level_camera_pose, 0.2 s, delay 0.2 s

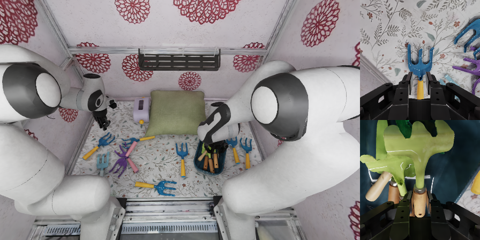R 214 810 402, 10 95 -30, 99 -11 -2, 21. L -447 740 546, -17 97 -15, 82 5 -56, 23. Camera 868, 1 78 63, 100 -1 0
R553703351510595470599489498021 L388685386483597485582505444023

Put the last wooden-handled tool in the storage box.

R554703352511595472599488498000 L388685386483597485582505444022
